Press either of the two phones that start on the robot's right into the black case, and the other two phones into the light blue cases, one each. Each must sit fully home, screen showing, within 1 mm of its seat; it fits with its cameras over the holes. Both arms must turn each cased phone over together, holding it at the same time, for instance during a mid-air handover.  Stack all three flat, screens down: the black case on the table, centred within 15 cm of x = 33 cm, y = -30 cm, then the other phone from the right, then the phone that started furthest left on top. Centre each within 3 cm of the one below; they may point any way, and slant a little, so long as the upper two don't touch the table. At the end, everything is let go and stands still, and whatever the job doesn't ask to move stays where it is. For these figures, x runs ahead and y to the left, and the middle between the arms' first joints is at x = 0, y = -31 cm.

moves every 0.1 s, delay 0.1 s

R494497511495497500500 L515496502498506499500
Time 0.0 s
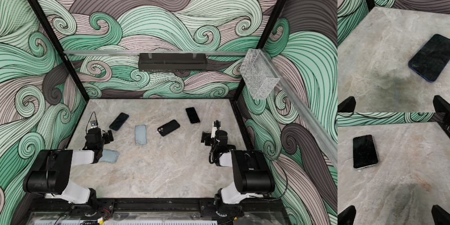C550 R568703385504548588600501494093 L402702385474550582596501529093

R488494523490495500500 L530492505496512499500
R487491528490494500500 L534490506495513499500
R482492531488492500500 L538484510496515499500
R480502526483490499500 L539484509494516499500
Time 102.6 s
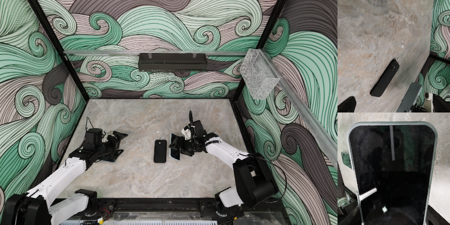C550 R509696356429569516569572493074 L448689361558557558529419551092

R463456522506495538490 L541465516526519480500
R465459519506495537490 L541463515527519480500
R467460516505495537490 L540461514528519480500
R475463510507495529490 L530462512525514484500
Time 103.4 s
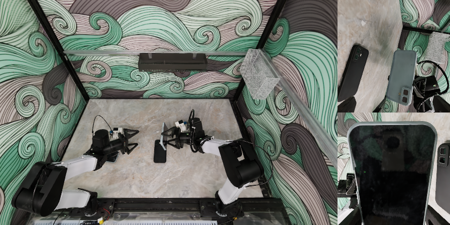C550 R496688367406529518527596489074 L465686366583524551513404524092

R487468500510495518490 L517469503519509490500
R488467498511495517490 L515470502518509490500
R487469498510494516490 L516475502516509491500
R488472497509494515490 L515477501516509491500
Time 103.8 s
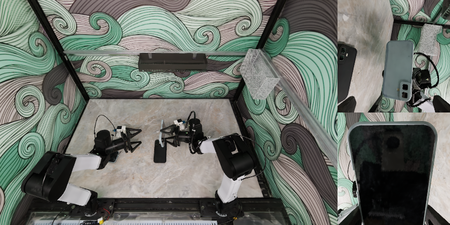C550 R494685370403518518516598489074 L468684367587516548508402518092

R488473496509495515490 L515475501517508491500
R488472497510495515490 L515474501517508491500
R491472496511496513490 L512474501516507492500
R493472494512496510490 L509474500515506494500
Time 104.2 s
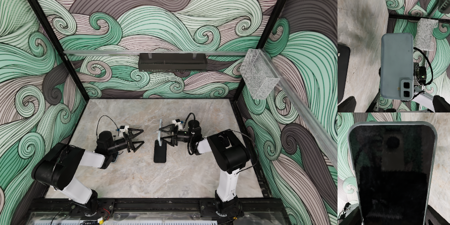C550 R491685371402510517508599487074 L471684367589509544504401513092

R495471494512496508490 L506474501514504495500
R496474493512496507490 L505476501513504496500
R496477493511497506490 L505479501511503497500
R496478493511497505490 L505480501511503497500
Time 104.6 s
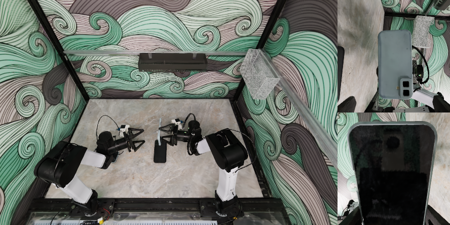C550 R491683371402506517505599489074 L472682367590506543502401510092

R497480494510497505490 L504482502510503497500
R498483496509498504490 L503485502509502498500
R500485498507499503490 L501490501506501498500
R500489499505500502490 L500494500503500499500
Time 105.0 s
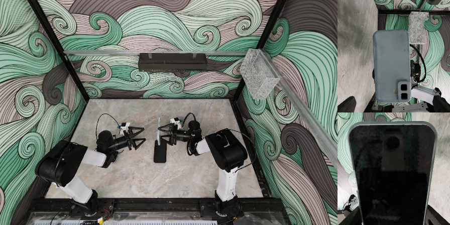C550 R490680369401503514502600495074 L473678367591501541500400503092

R500492500503501501490 L500497500
R500494500
R500495500
R501497501
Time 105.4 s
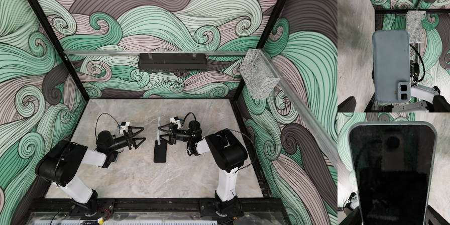C550 R490678369401501514501600497074 L473677367591500541499400501092

hold
R501502501
R501502501
R501502501
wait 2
L511502510
L522502520
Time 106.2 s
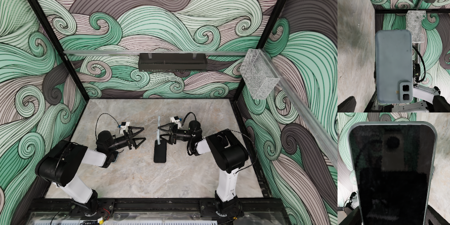C550 R490678369401501514501600498074 L474677367592500540499400501092

L526504526499500501500
L523508526
L518510523497498501500
L516510520497498501500
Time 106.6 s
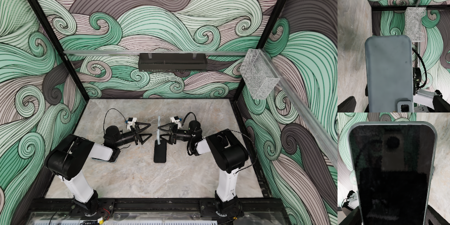C550 R490678369401501514501600497074 L483676374593499537499400500092

L510510514497497501500
L508508511497497501500
L508507510498497501500
L509507512498498501500
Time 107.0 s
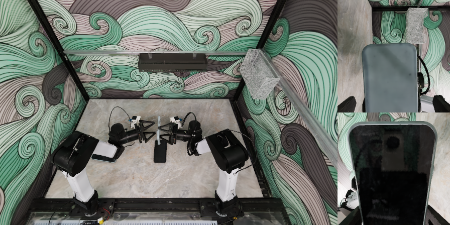C550 R490678369401502514501600497074 L487676376593499538499400501092

L508507511498498501500
L505508509498498501500
L505507507498498501500
L506507507498498501500
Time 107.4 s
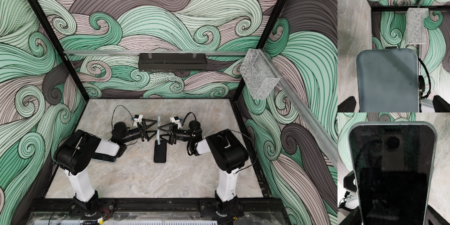C550 R490678369401502514501600497074 L489676378593499537499400501092

L507505507498498501500
L505506507498498501500
L502507506498497501500
L500507506498497501500
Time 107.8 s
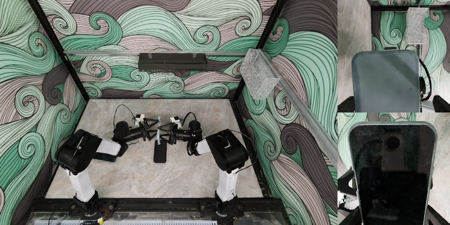C550 R490678369401502514501600497074 L491676379593500537499400501092

L499507505498498501500
L499507505
L499507505499498501464
L499506504499498501464
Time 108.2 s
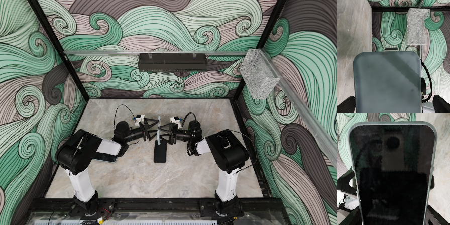C550 R490677369401501514501600498074 L491677379592501538500400503076

L499502503500499500480
L499500503501499500483
L499500503501499500483
L499500502501499500483
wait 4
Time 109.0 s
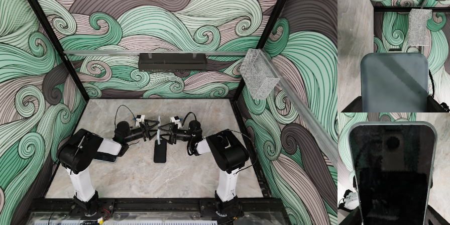C550 R490678369401501515501600498074 L492678379592501538500400503074

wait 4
R500501500500499500520
R500501500500499500520
R499501500500499500516
R499502499 L501496496
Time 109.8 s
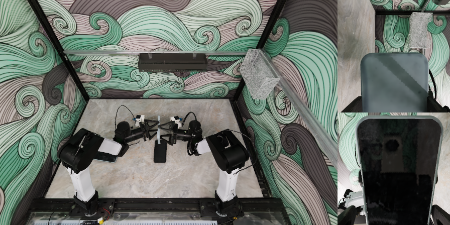C550 R490677369401501515501600499092 L491679381591502541501400503074

R499502499 L502494495501503499490
R500502500 L502494495501503499490
R499502500 L502494495501503499490
R499502500 L501494496
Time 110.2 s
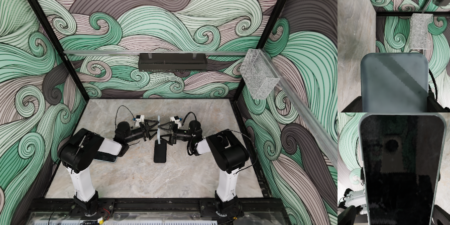C550 R490677369401501514501600499092 L491679381591502541501400503074

R514502497 L501494497
R529502494 L500494498
R528502493 L500494499
R533499489 L490495499
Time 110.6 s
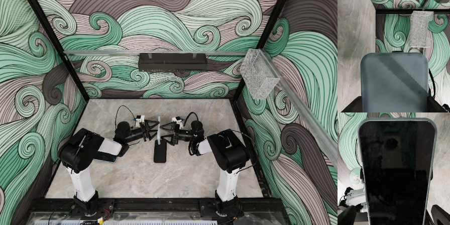C550 R496679369401502515501600496092 L491679380592502539501400503074

R534494485 L481495499
R527494485 L481496499
R529493490502505501500 L488504498500499508490
R529493493501509500500 L499510495501500516490
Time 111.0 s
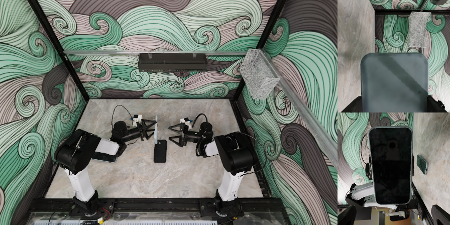C550 R505678367401501517501600497092 L487678380592502540501400502074

R535495494501514500500 L503516493500500523490
R539495499501517500500 L504522494500499527490
R538502500500519500500 L505528496499498530490
R538506501500519500500 L503532496498497532490
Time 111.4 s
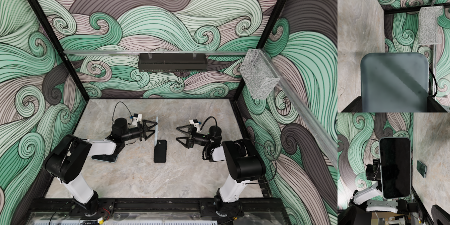C550 R516676365405501530500600498092 L488679377590519539522402499074

R526504502500514500500 L500534496498497533490
R514501502501509500500 L499533495498497533490
R505498501502504500500 L498532495499497533490
R503499499501503500500 L497530495499498533490
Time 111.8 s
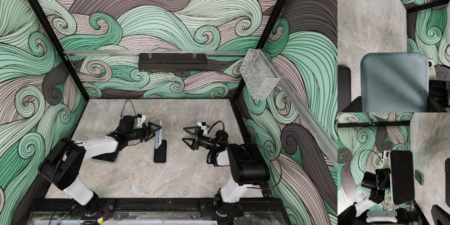C550 R522677366408501540500600498092 L490686376580544541549413499074

R502500498 L495528495500498533490
R502501498 L494527496500497533490
R502500499 L494529495500497533490
L493533494499497533490
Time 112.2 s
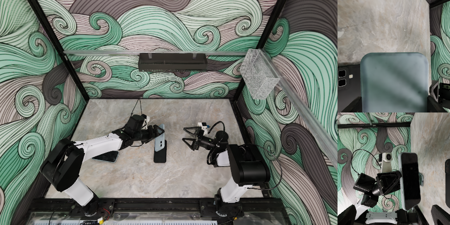C550 R522678366409501541500600498092 L492689374565562543570429497074

L492537495498497534490
L490540495497496536490
L489538494498496536490
L488536494498496536490
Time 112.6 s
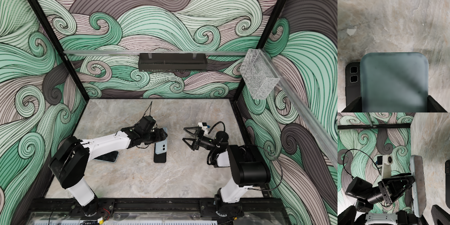C550 R522677366409501542500600498092 L495695372546577544587450497074

L486536493498496535490
L484537494498496535490
L482539494498496533490
L481538494497497530490
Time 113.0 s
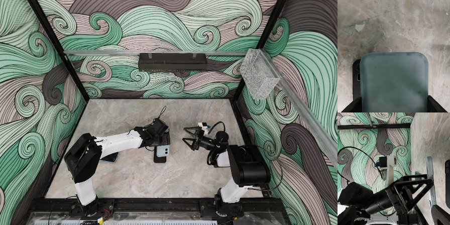C550 R522677366409501542500600498092 L497702371525586545596473497074

L479533495497497525490
L479528497497497521490
L480524497497497517490
L483523498497498515490
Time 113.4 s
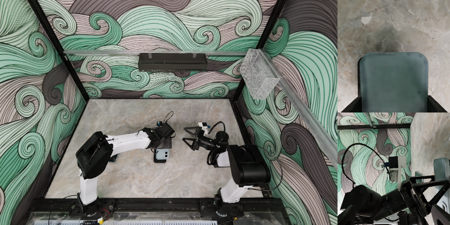C550 R523677366409501542500600498092 L495708370514589544599486498074

L484523496496498514490
L485523496496498514490
L485523495496499513490
L485522495497499513490
